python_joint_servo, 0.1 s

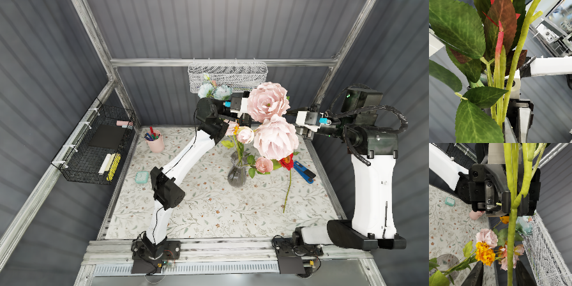R joints -1 80 120 -64 -64 -68, 267 -159 524, 41 90 -18, 70 -18 69, 33. L joints -41 121 133 42 68 -7, 243 -118 573, -45 -84 30, -72 15 -68, 5. Camera -123 56 894, 63 -1 -78, -2 -100 0
right.servo_j([-0.015, 1.400, 2.087, -1.119, -1.112, -1.183])
right.gripper.move(0.033)
left.servo_j([-0.719, 2.120, 2.330, 0.741, 1.193, -0.129])
left.gripper.move(0.005)

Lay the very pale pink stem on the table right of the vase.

right.servo_j([0.049, 1.396, 2.048, -0.991, -1.011, -1.099])
right.gripper.move(0.032)
left.servo_j([-0.719, 2.120, 2.330, 0.742, 1.193, -0.128])
left.gripper.move(0.000)
